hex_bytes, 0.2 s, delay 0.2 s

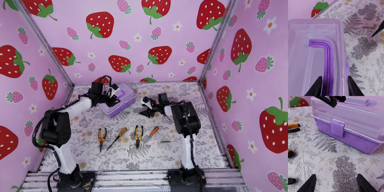R -40 826 544, -88 41 23, 25 1 97, 68. L -218 767 593, 56 67 48, 64 1 -77, 42. Camera 900, -3 78 63, 100 3 0

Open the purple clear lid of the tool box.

80080080080080080044D82A88582487C80177FFFF
